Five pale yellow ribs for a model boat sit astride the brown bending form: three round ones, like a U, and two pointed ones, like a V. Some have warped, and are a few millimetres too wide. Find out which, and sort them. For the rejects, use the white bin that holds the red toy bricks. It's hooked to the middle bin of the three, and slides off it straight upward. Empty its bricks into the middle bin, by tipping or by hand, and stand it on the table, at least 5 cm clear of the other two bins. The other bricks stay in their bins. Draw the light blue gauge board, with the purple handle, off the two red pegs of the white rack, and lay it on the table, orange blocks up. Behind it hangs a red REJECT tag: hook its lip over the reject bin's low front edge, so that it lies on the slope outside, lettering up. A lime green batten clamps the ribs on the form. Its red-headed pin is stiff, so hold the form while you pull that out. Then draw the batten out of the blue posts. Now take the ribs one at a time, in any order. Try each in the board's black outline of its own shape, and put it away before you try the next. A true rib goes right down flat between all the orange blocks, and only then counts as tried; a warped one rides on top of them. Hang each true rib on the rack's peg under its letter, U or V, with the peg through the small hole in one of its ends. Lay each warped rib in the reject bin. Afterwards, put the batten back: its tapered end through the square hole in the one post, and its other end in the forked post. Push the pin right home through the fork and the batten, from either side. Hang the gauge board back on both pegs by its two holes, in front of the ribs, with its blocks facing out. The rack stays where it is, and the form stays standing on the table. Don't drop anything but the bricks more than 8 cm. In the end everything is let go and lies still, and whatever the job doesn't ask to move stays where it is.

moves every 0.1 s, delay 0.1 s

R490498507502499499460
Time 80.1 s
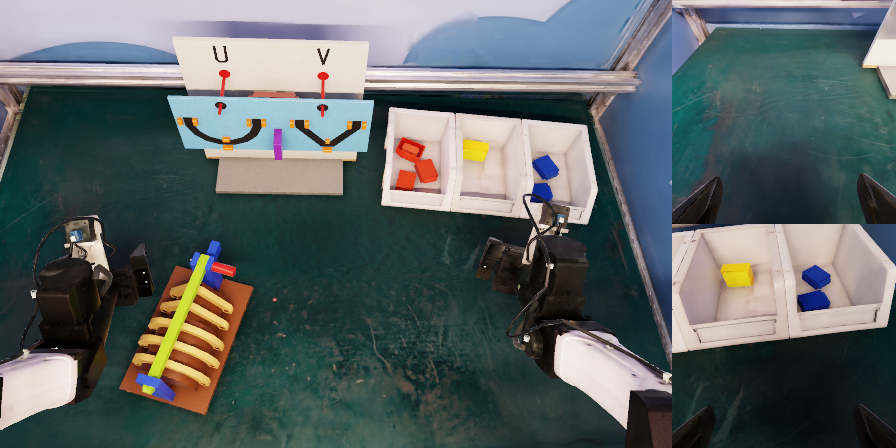C561 R582696349514558580598504479097 L417697346488546588599502513097

R479495514505499499460
R469492522508498498460
R466484530512499498477
R471476534515501499486
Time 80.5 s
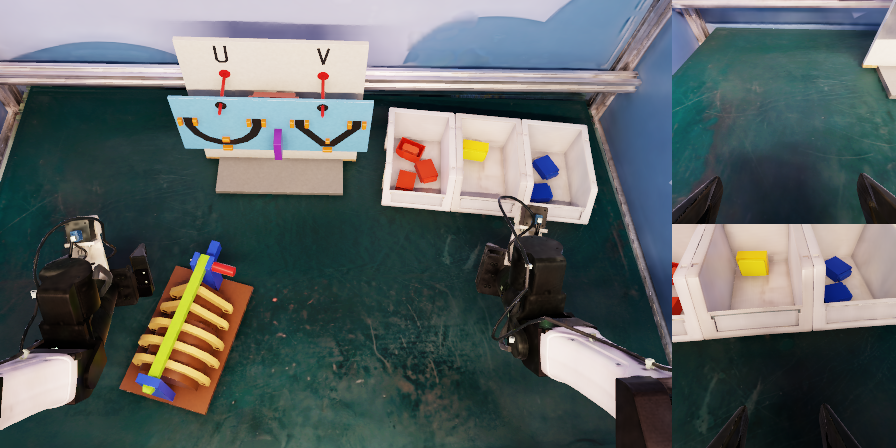C561 R574699350512559580599502484043 L417697346488546588599502513097

R472471536517502499500
R471471536517503499500
R471473534516503499500
R470474534516502500500
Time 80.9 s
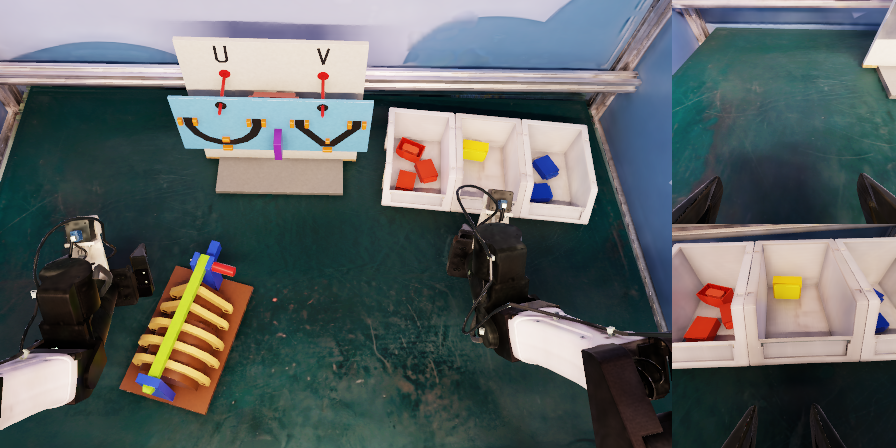C561 R563696359511551585599501487036 L417697346488546588599502513097

R470474533517502500500
R470475532516502500500
R468474532516502500500
R468473533516502500500
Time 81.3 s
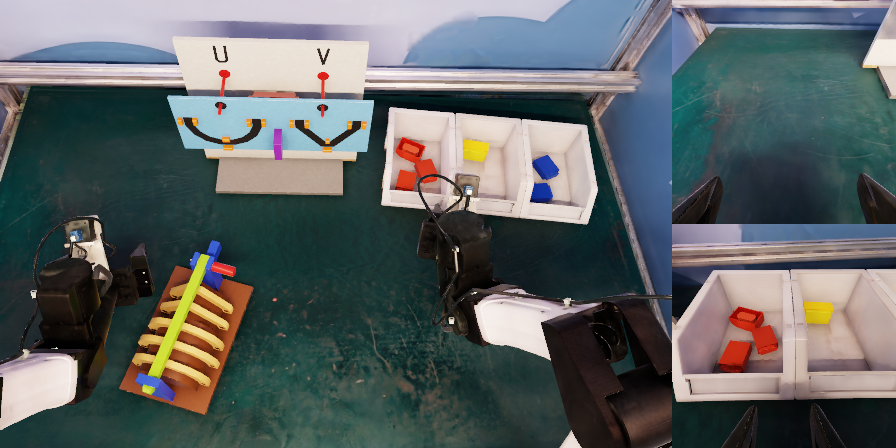C561 R552693367510543590599500489036 L417697346488546588599502513097

R469473532516502500500
R470475529515501499500
R473477526514501499500
R476478523513501499500
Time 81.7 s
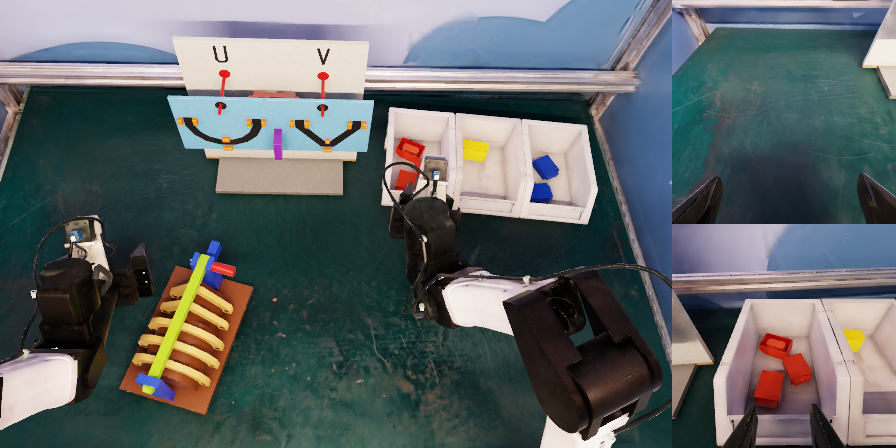C561 R541690376509533594600500490036 L417697346488546588599502513097

R480480520512501500500
R486482515510502500500
R489483513509502500500
R490484511508502500500
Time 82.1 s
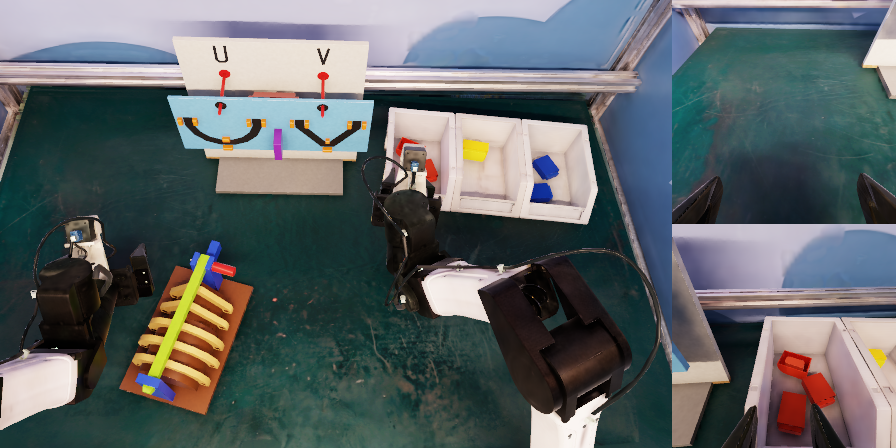C561 R535688380509526596600498491036 L417697346488546588599502513097

R490485511508501501500
R490486510507501501500
R490487509507501501500
R490486509507501501500
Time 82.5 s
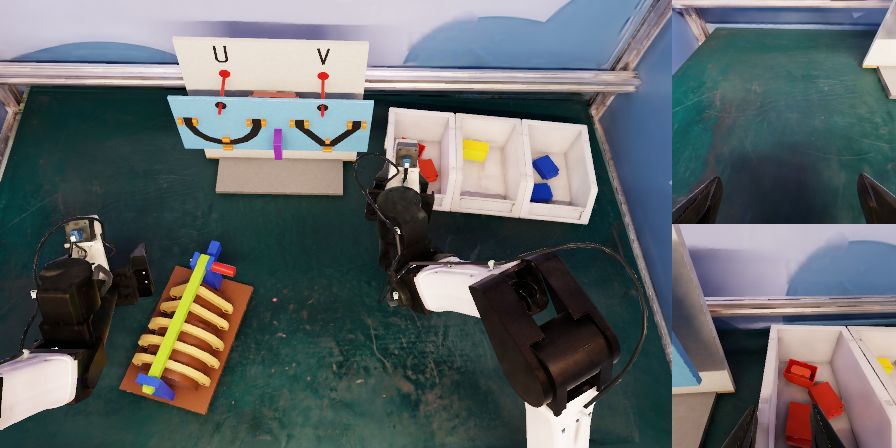C561 R533687383510523597600498491036 L417697346488546588599502513097

R489487509507500501500
R492488508506500501500
R495488506505501501500
R496489504505501502500
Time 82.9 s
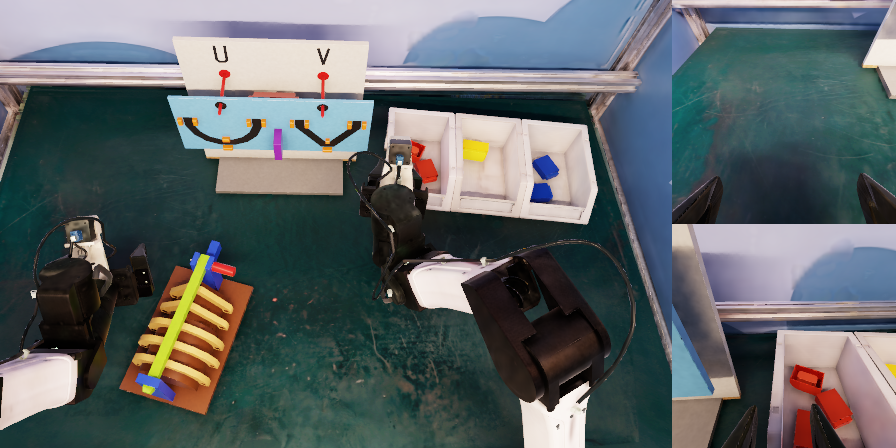C561 R531686384509521597600497491036 L417697346488546588599502513097

R496489504505501502500
R496489504504501502500
R496490504504501502500
R497491503504501502500
R499495502
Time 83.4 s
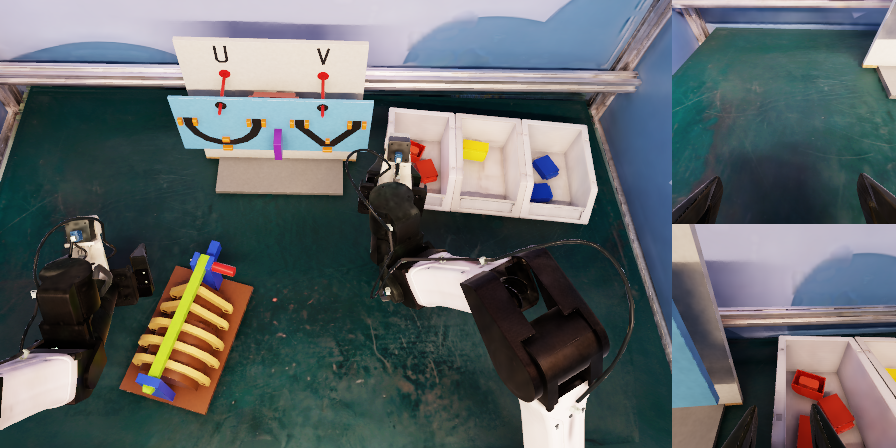C561 R530684385509519598600498491036 L417697346488546588599502513097

hold
hold
hold
hold
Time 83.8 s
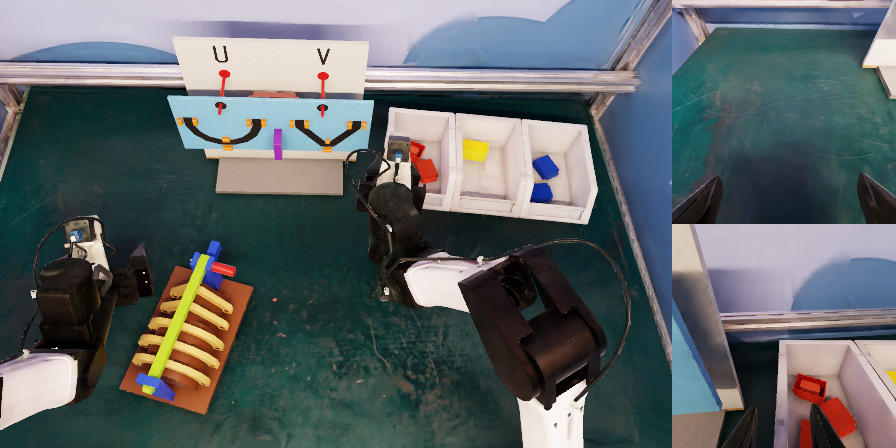C561 R530684385510517598599499490036 L417697346488546588599502513097

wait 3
R502507507
R504512513
R504513512
R505514511
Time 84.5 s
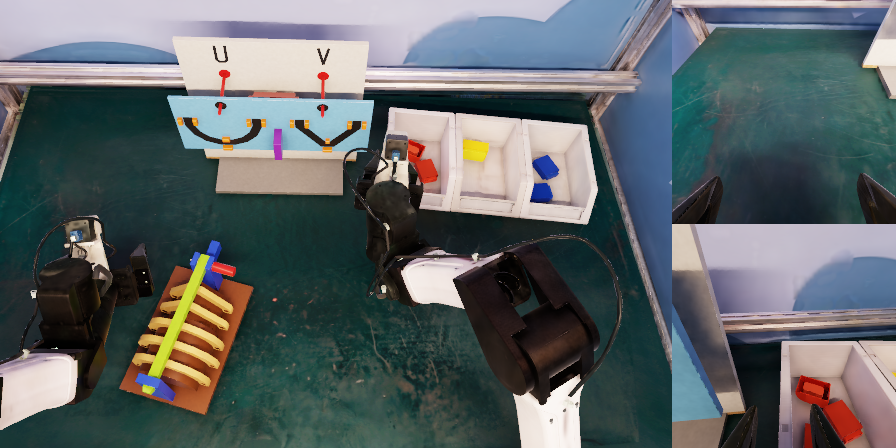C561 R529685387510517598599500490036 L417697346488546588599502513097

R505510511
R503508513
R502506509
R502506507
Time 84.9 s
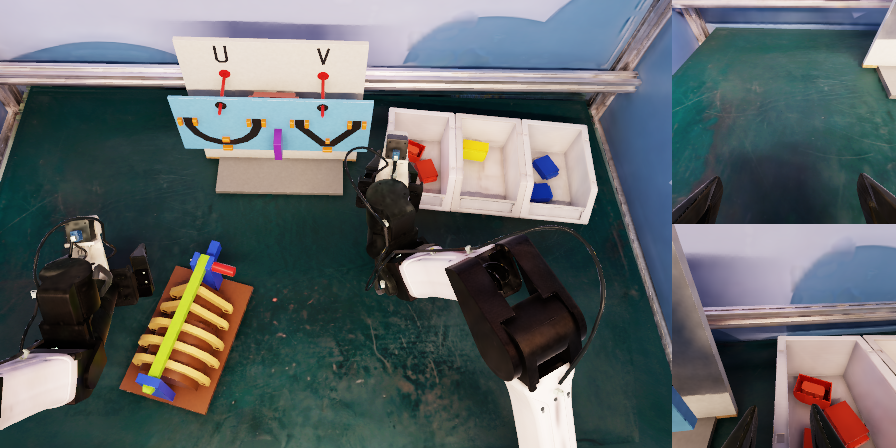C561 R530689390511517598599499489036 L417697346488546588599502513097

R502505507
R502506508
R503507508
R503508508
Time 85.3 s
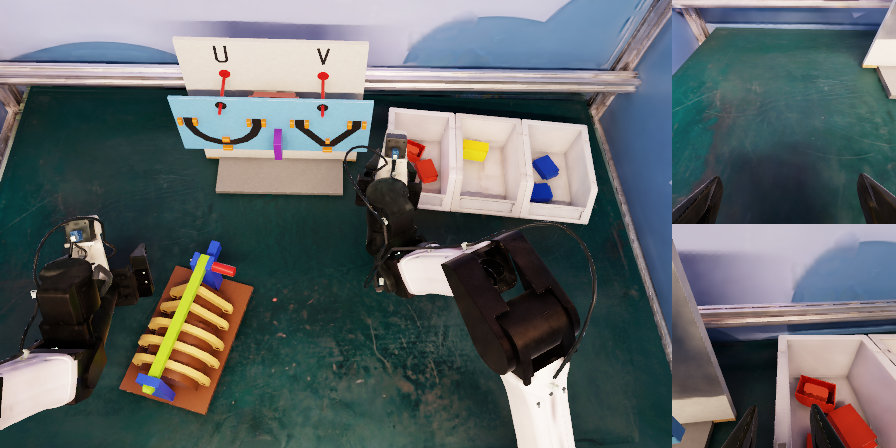C561 R530691392511517598599500489036 L417697346488546588599502513097

R503507507
R502504505
R502502503
R502500502
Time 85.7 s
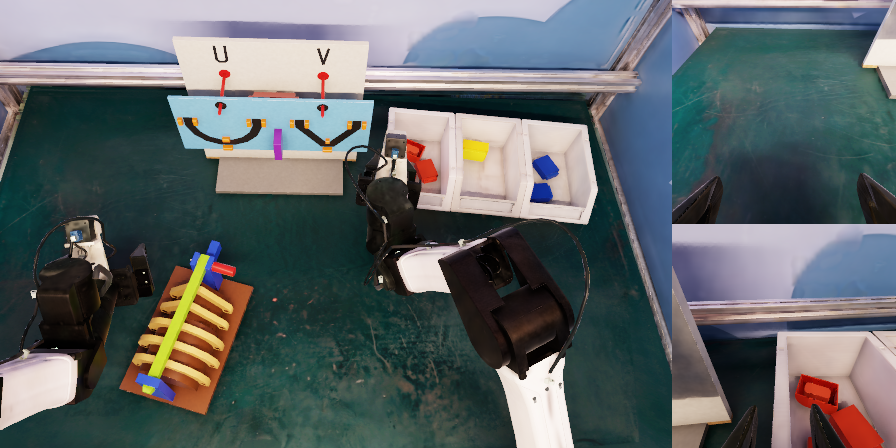C561 R531693393511517598599499489036 L417697346488546588599502513097

R502500502
R502501502
R502501501
hold
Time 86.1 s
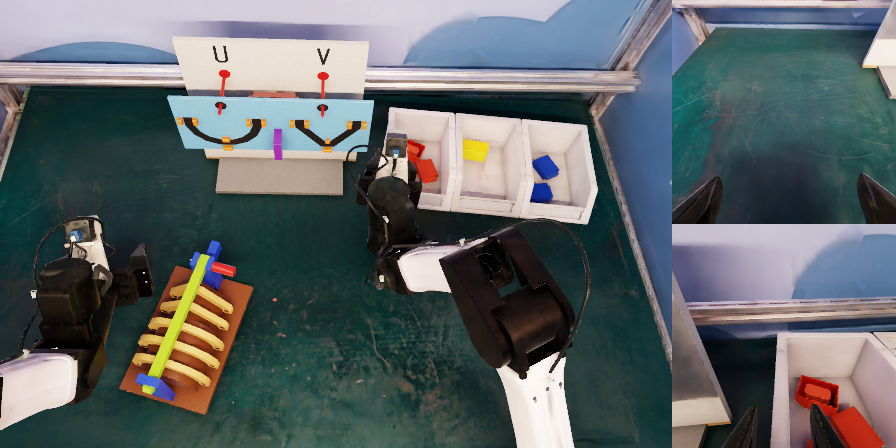C561 R531693394510517598599500489036 L417697346488546588599502513097

hold
hold
hold
hold
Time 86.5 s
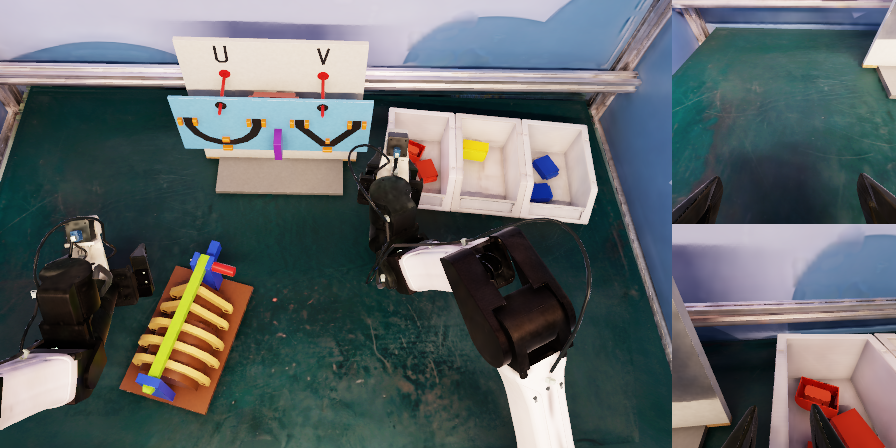C561 R531693394510517598600500490036 L417697346488546588599502513097

R500501499499500499464
R500501500499500499464
R500501500499500499486
R500501499499500500494
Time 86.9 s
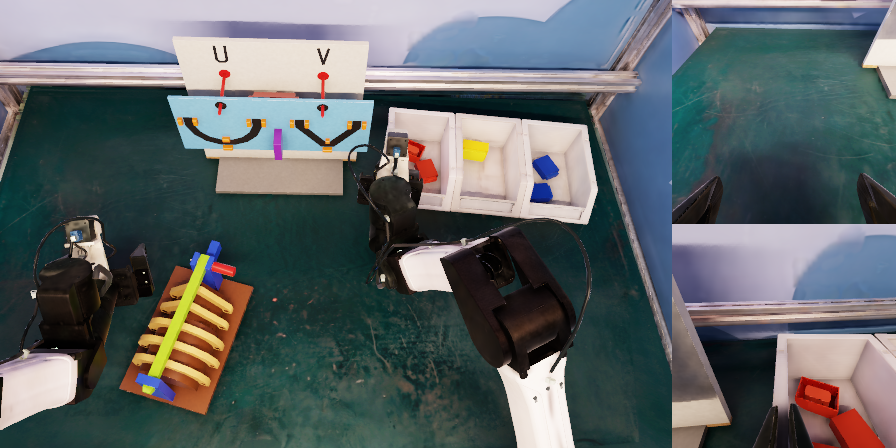C561 R531693394510517598600500490007 L417697346488546588599502513097

R500501499499500500494
R500501500499500500494
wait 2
R499496499
R498491499
R498487499
R498482498
R497478498
R497474498
R497469499
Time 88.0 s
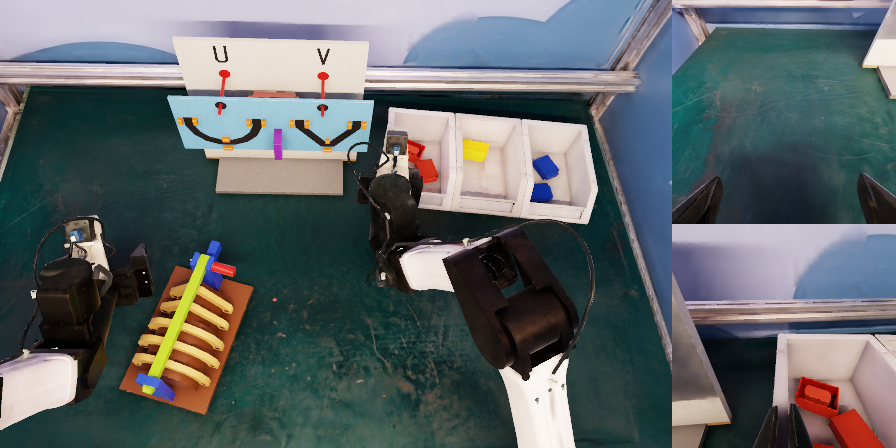C561 R531692394509519598600498491007 L417697346488546588599502513097

R498466499
R498462499503500501494
R498459500504500501494
R498458500504500501494
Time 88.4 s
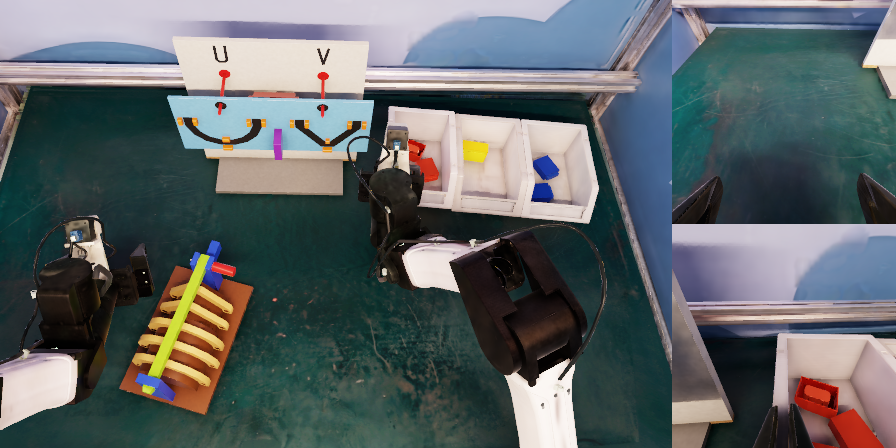C561 R531689393509521597600498491007 L417697346488546588599502513097

R498458500504500501494
R498458500504500501494
R497457500505500501494
R497456500505500501494
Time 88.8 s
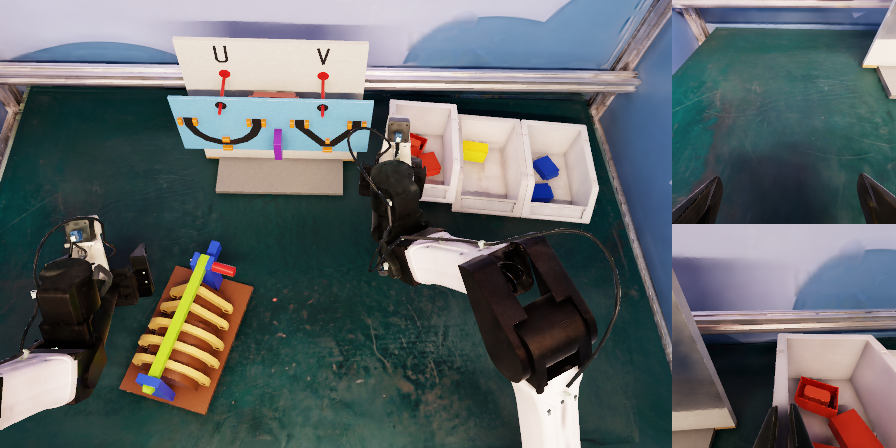C561 R531685394509521597600498491007 L417697346488546588599502513097

R498455500505500501494
R498451500505501502494
R498448499505500502494
R498453500506501502494
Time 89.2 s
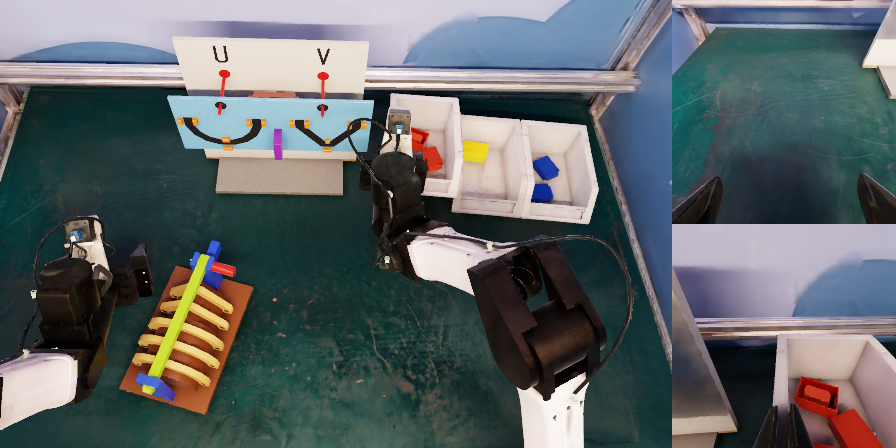C561 R531681394509523597600497492007 L417697346488546588599502513097

R498459500507501502494
R498463500507501503494
R499463500508501503494
R499462500508501503494
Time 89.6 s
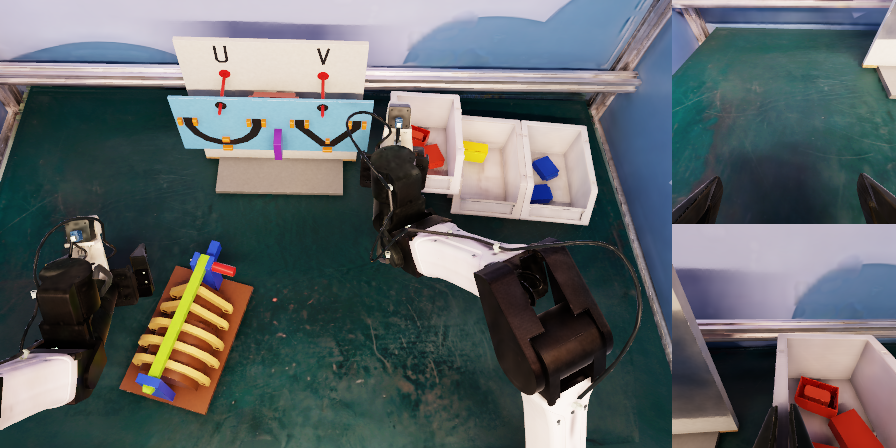C561 R531680394509524597600496492007 L417697346488546588599502513097

R499462500508501503494
R499464501508501503494
R500471501507501503494
R500484501505501502494
